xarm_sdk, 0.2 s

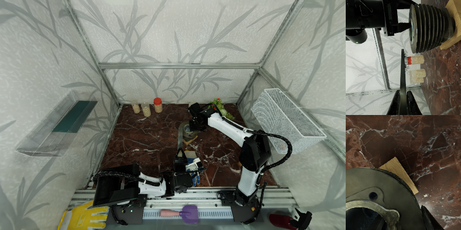R 387 -94 126, 32 4 -95, 8 -100 -1, 43. L 208 19 175, 100 -5 -5, -5 7 -100, 8. Camera -50 61 798, 64 0 -77, -1 -100 0
right.set_servo_cartesian([387.5, -93.8, 125.7, -179.3, -18.8, 4.2])
right.set_gripper_position(388)
left.set_servo_cartesian([208.5, 18.8, 174.6, -93.0, 4.0, -92.9])
left.set_gripper_position(71)

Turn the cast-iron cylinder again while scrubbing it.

right.set_servo_cartesian([394.7, -87.3, 115.8, -180.1, -17.6, 19.5])
right.set_gripper_position(0)
left.set_servo_cartesian([210.6, 19.9, 177.5, -93.2, 3.8, -93.5])
left.set_gripper_position(0)
